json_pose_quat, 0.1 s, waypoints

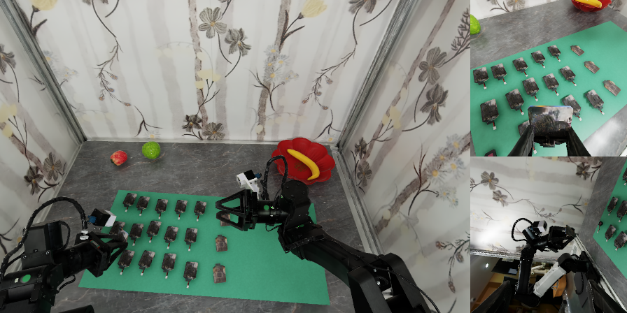R 257 -18 269, -3 100 0, 16 0 -99, 75. L 200 251 179, 64 -48 -59, -54 -84 10, 33. Camera -99 -41 874, 67 -1 -74, 3 -100 4
{"right": {"position": [0.257, -0.018, 0.269], "rotation": [0.705, -0.704, -0.068, -0.046], "gripper": 0.075}, "left": {"position": [0.200, 0.251, 0.179], "rotation": [0.169, 0.863, -0.231, 0.417], "gripper": 0.033}}

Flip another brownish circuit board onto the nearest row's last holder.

{"right": {"position": [0.280, -0.032, 0.262], "rotation": [0.702, -0.708, -0.061, -0.047]}, "left": {"position": [0.191, 0.307, 0.127], "rotation": [0.100, 0.944, -0.156, 0.272], "gripper": 0.022}}
